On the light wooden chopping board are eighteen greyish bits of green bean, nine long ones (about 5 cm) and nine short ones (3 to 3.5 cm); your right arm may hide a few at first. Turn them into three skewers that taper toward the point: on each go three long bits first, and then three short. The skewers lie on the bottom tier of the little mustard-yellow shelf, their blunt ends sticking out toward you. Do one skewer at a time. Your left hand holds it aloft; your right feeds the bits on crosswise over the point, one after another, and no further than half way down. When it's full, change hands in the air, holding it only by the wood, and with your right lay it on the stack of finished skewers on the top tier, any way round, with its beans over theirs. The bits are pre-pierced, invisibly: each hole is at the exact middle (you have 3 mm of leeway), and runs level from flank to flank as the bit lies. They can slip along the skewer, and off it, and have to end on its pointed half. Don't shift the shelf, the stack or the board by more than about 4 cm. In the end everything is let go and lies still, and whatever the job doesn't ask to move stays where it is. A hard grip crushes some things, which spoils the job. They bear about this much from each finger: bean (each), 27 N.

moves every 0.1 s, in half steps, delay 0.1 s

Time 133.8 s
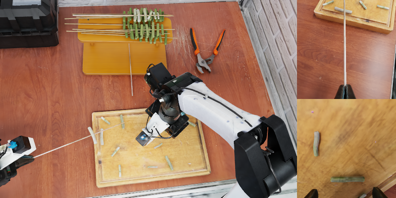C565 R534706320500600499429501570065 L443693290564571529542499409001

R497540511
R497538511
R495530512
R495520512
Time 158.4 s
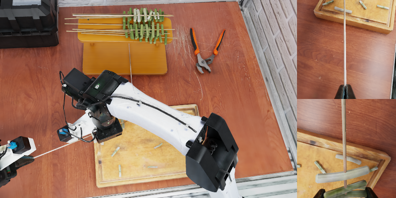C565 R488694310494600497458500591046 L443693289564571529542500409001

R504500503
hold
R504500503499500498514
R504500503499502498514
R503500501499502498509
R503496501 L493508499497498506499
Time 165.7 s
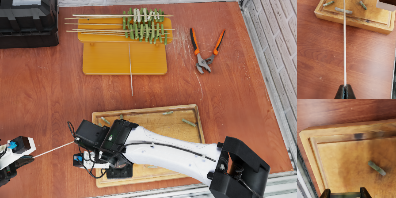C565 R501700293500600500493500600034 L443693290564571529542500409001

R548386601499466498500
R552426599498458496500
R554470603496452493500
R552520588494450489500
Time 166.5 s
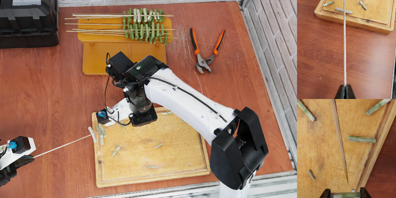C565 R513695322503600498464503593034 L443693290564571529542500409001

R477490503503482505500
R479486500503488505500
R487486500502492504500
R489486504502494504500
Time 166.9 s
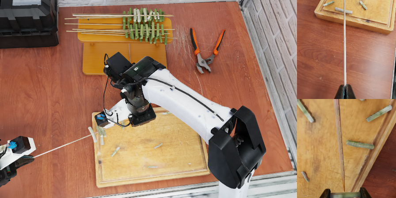C565 R512696321502600499460502592034 L443693290564571529542500409001

R490486503502494504500
R490486503502494504500
R490486503502494504500
R490488503
R494492501
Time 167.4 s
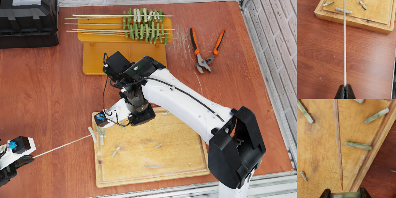C565 R510694322500600500458500591034 L443693290564571529542500409001

R498496496
R502500495
R503502494
R503502496
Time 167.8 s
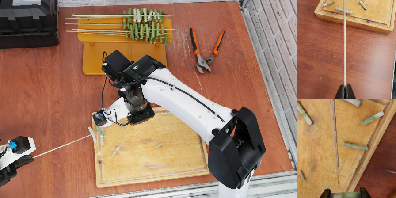C565 R510694322500600500457500590034 L443693290564571529542500409001

R503502496
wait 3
R497502495
R493502492
R489500488
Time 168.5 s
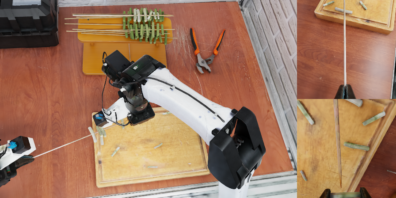C565 R510694321500600500457500590034 L443693290564571529542500409001

R488502486
R488502486
R489502488
R489502488
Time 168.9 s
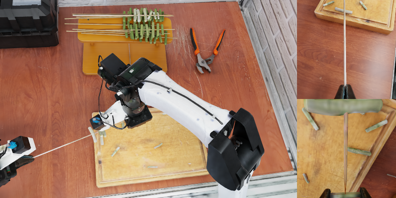C565 R508694320500600500455500589034 L443693290564571529542500409001

R489502488
R485502490
R477502487
R462500484498504505500
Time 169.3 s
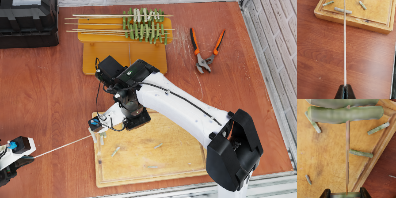C565 R508694318502600500456501590034 L443693289564571529542499409001

R447498481498504508500
R425494475498502513500 L500498504
R407492467496500518500 L502496504
R419494469497502515500 L502498504
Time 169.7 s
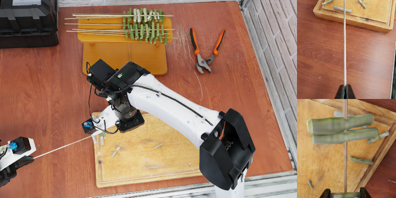C565 R500694315501600499455501589034 L443693289564572529541500409001

R441496480497506511500
R462498489498508508500
R469498489498506508500
R479498491498506505500
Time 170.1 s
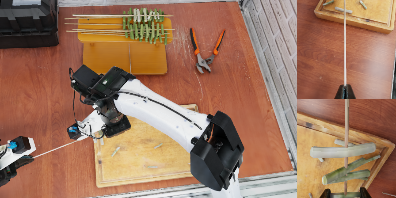C565 R494694313499600499456501590034 L443693289564571529542500409001

R482498492498504505500
R482498492498502505500
R482498492498502505500
R483498493498502505500
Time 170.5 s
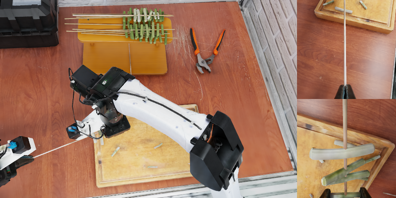C565 R494694313499600499457501590034 L443693289564571529542500409001

R483498493498502505500
R485498492498502505500
R485498494
R488498495
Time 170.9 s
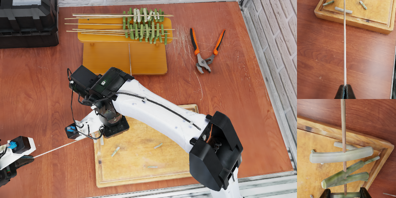C565 R493694313498600499458500591034 L443693289564571529542499409001

R491500496
R494500497
R496500497
hold
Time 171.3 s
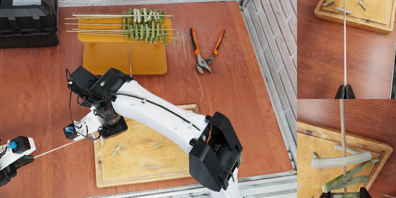C565 R492694312497600499458500591034 L443693289564571529542499409001

hold
hold
hold
R505500502
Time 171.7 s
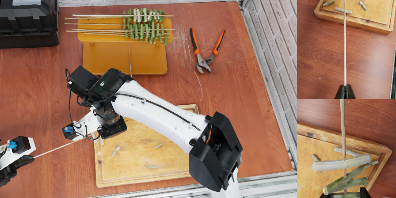C565 R491694312496600498458500591034 L443693289564571529542499409001

R505500502
R505500502
R505500502
R506500503
R506500503
R506500503
R506500503
R505500502
R505500502501500497514
R505500502501500497513
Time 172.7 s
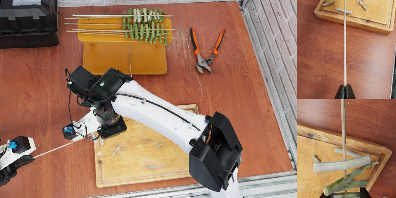C565 R491694312495600498458500591039 L443693290564571530542500409001

R505500502501500497508
R504500503 L500500496
R502500504 L500500496
R503500505 L500500496
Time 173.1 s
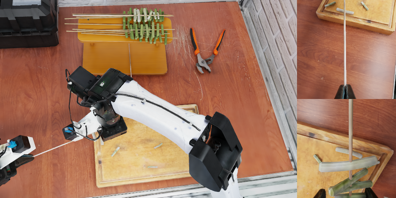C565 R492694312496600497458501591046 L443693290564571530542501409001

R507490508 L500500496
R511478512 L500500496
R517456518
R520436523
R533446510503522501500
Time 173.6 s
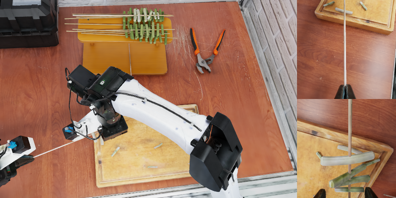C565 R492690312496600497457501590046 L443693290564571529542500409001

R547466490502544499500
R562482468498570496500
R565480460502588499500
R560480463505600502500
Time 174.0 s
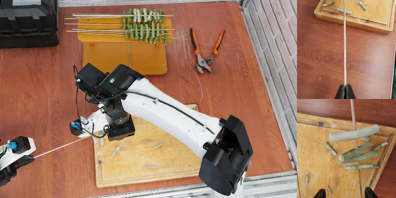C565 R501688307500600495480505598046 L443693289564571529542499409001

R554486466509606504500
R546498472509608504500
R541510475511610503500
R531522478511610503500
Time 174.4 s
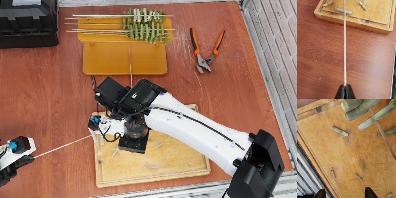C565 R512688299501600495529504596046 L443693289564571529542500409001

R529532482511610503500
R525536484512610505500
R525540487512612505500
R523540488513610507500
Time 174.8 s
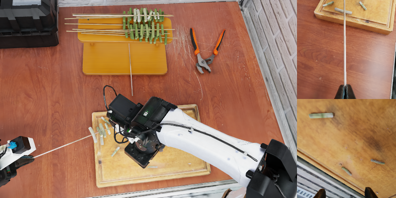C565 R519696293504600495572501569046 L443693289564571529542500409001

R521542489513610507500
R517536493513602507500
R511532496515594506500
R504522503513576507500
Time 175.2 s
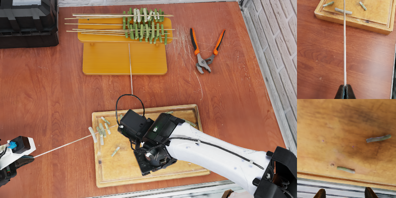C565 R525704288505600494596497528046 L443693290564571529542500409001

R500516504513560507500
R496508509513542507500
R495502512513530507500
R493498513511520508500
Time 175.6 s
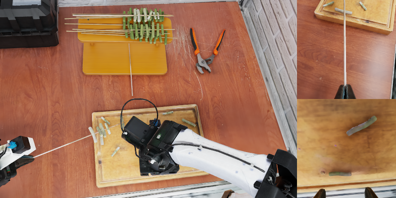C565 R526707287504600495600496504046 L443693290564571529542500409001

R492496515510512506500
R494494515510508506500
R494494515509506504500
R494494515509504504500
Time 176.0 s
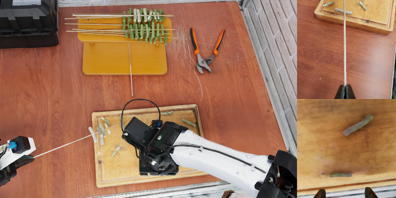C565 R525707287503600496600497501046 L443693290564571529542500409001

R495496512508502502500
R499498510505502502500
R500500504
hold
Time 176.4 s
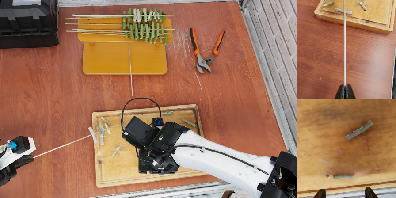C565 R525706288501600499600499499046 L443693290564571529542500409001

hold
hold
hold
R498512501500502500500
R496524500500504500500
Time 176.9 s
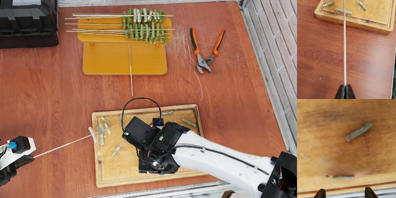C565 R525706288501600499600499499046 L443693290564571529542500409001

R494532501
R494536501
R494532501
R496524500
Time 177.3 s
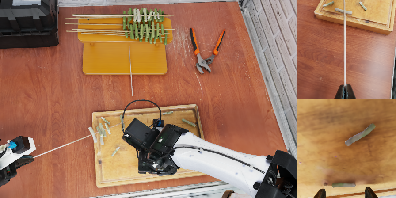C565 R525710288501600500600499497046 L443693290564571529542500409001

R494516501
R496512500
R499510498
R501510497
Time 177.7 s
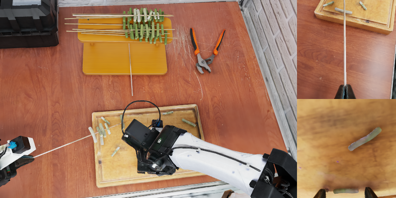C565 R524711289500600501600500497046 L443693290564571529542500409001

R501510497
R501508497
R501504497
hold
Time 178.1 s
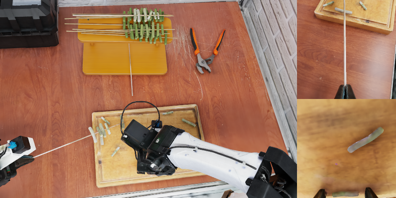C565 R524712289501600500600499497046 L443693290564571529542500409001

hold
R499502498500500500495
R499502498500500500495
R502502499500500500494
R502502499499502498494
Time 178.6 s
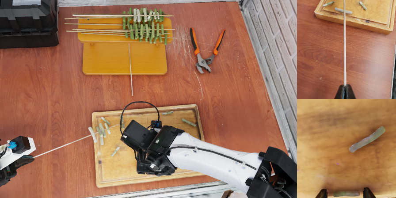C565 R524712289501600500600499497041 L443693290564571529542500409001

R502500499499502498494
R502500499499502498494
R502500499499500498494
R502502499499500498494
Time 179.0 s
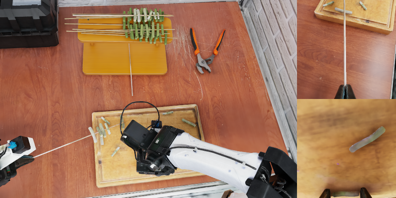C565 R524712289501600500600499496032 L443693290564571529542500409001

R502500499499500498495
hold
hold
R504500498499500498507
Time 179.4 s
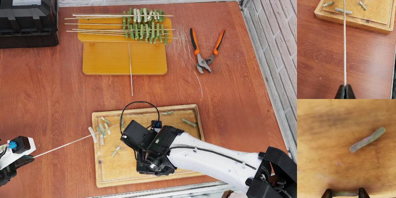C565 R524712289501600500600499496031 L443693290564571529542500409001

R504480498
R502460499
R500434509499492498500
R491410521501482502500
R486404542502452504500
R487410552502424504500
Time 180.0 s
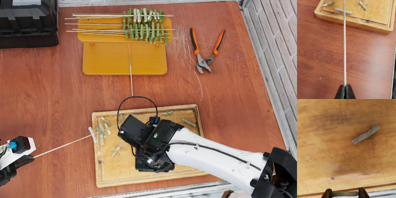C565 R521703291502600499600498503031 L443693290564571529542500409001

R491418564500402500500
R491428567498390496500
R489436568498384496500
R489438568498380496500
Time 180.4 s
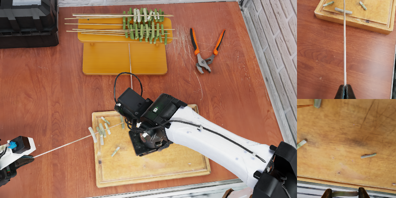C565 R518691303500600501589499546031 L443693290564571529542500409001

R492458561497378499500
R492476557497378499500
R493500549497378499500
R488514550497378499500
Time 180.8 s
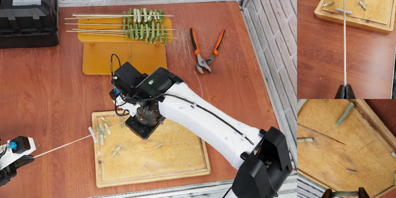C565 R516689313502600500545499589031 L443693290564571529542500409001

R484520550499378503500
R481522553500380504500
R478516548502390508500
R476508543503398510500
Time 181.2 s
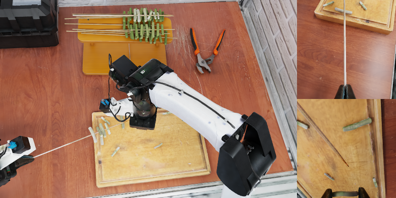C565 R516694319505600498499502600031 L443693290564571529542500409001

R470502528503418510500
R466498516503434510500
R468494508503454510500
R472492504503468510500
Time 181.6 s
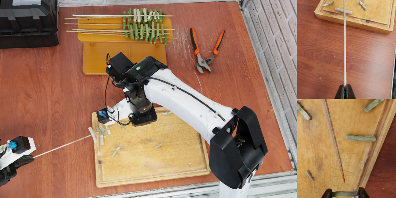C565 R514696321504600498466503594031 L443693290564571529542500409001

R476490502502478508500
R479488503502486508500
R484488504502492508500
R485488506502494508500
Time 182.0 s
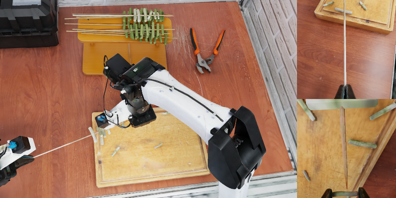C565 R512696321504600499460503592031 L443693290564571529542500409001

R485488506502494508500
R485488506502494508500
R487490505501496506500
R489492501501498506500
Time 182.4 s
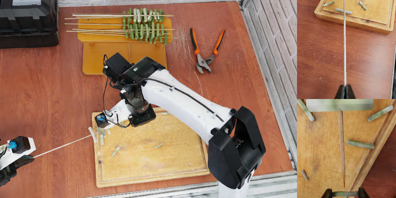C565 R512695322502600500458501591031 L443693290564571529542500409001

R493496499
R495498496
R498498496
hold
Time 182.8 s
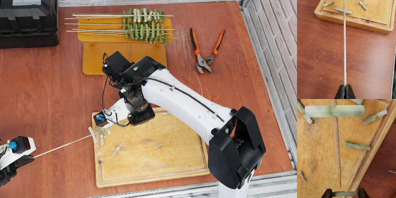C565 R510695322501600500458500591031 L443693290564571529542500409001

hold
hold
hold
hold
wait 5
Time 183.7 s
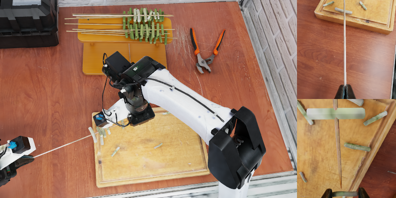C565 R511695322501600500458500591031 L443693290564571529542500409001

hold
hold
hold
hold
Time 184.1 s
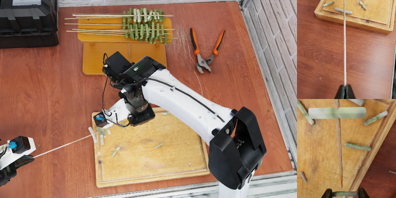C565 R511695322500600500458500591031 L443693290564571529542500409001

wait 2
R497502495
R493502492
R490500490
R488498491
R488500491
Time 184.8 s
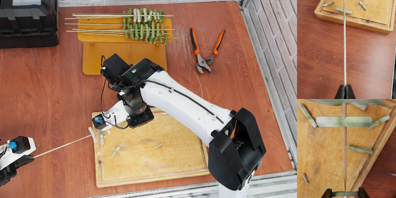C565 R509695320500600500457500590031 L443693290564571529542500409001

R488498491
R488500491
R488498491
R479498486
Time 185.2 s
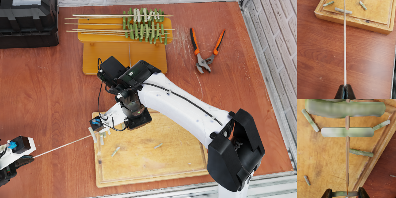C565 R508695319501600501457500590031 L443693290564571529542500409001

R469498485497500504500
R452498478496500505500
R433494473493500508500
R424496469491500509500
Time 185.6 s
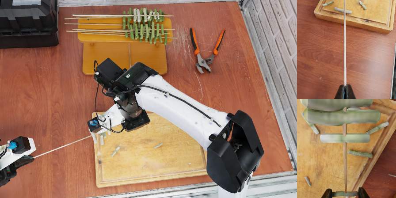C565 R504693317500600503457497590031 L443693289564571529541500409001

R437506473489502506500
R461512483490504503500
R475514488491506500500
R488514495492506498500
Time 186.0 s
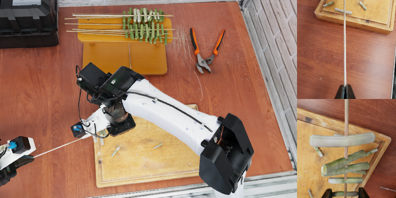C565 R496692314496600501456497590031 L443693290564571529542500409001

R488514495494504497500
R491514496494502497500
R494514497494502497500
R494514497494502497500
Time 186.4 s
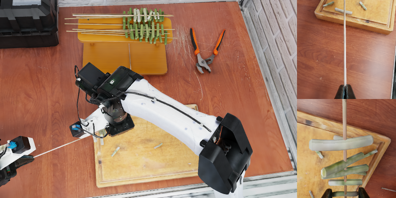C565 R496692314495600501457497590031 L443693290564571529542500409001

R494514497494502497500
R496514497
R499510498
R501504497
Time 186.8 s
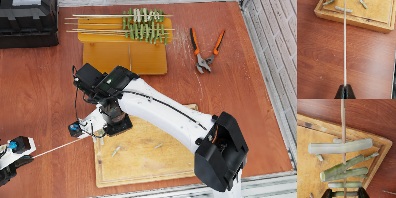C565 R495694314496600499458500591031 L442693289563572529542500409001

L504498500
L504498500
L504498500
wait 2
R502502499500500500517
R502500499500500500517
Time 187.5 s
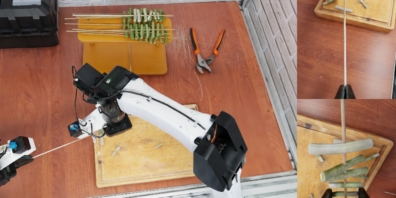C565 R495694313497600498458500591041 L443693290564571529542500409001

R500500500500500500511
R501502502
hold
hold
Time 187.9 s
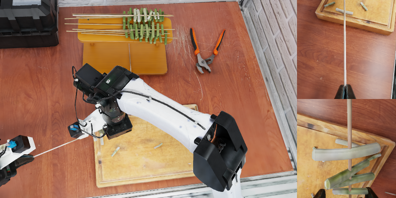C565 R495694313497600497458501591047 L443692290564571530543500410001

R504490507
R508478511
R516456516
R521436523
R540446510502520499500
R563466498501540497500
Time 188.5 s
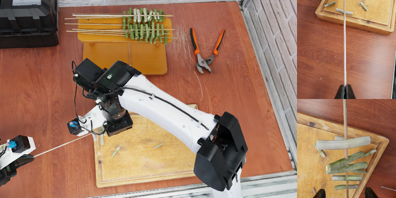C565 R496688315496600498459500591047 L443692290564571530543499410001

R583480480500566496500
R592476477504584498500
R589474483507594501500
R584478491510600501500
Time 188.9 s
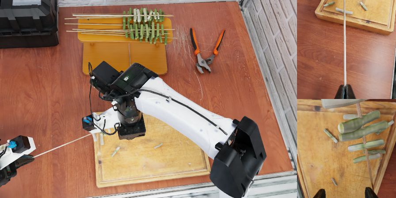C565 R509688309501600494492506600047 L443693290564571530543499410001

R577500495510604501500
R572516498512604500500
R562544501512604500500
R551564506513604500500
